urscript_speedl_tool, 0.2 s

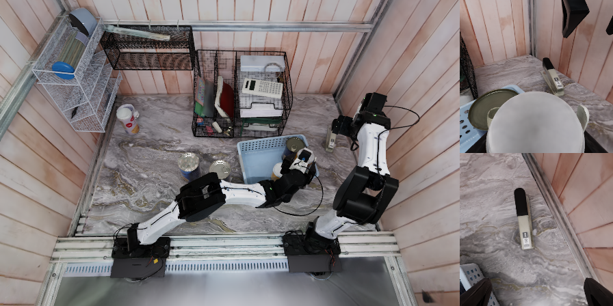R 459 750 561, 24 83 50, 91 -1 -41, 86. L 284 807 474, 54 15 83, 84 1 -55, 67. Camera 948, 1 85 53, 100 -1 0

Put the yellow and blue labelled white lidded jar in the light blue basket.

speedl(in_tool([0.000, 0.000, 0.000, 0.00, 0.00, 0.00]), a=5) # right
rq_move(0) # right
speedl(in_tool([-0.015, -0.001, 0.002, 0.00, -0.02, 0.01]), a=5) # left
rq_move(106) # left
